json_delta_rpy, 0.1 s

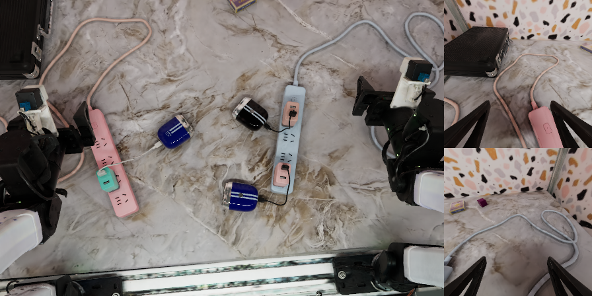R 363 -349 73, 91 -7 -40, -10 -99 -6, 94. L 359 304 79, 90 -3 -44, -1 -100 3, 94. Camera 73 13 813, 24 -3 -97, -9 -100 1

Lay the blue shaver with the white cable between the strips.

{"right": {"position": {"x": 3.0, "y": 5.9, "z": 7.7}, "rotation": {"roll": -0.5, "pitch": 0.0, "yaw": 2.4}}, "left": {"position": {"x": -1.1, "y": -3.2, "z": 3.2}, "rotation": {"roll": -0.9, "pitch": 1.3, "yaw": -1.8}, "grip": 0.57}}
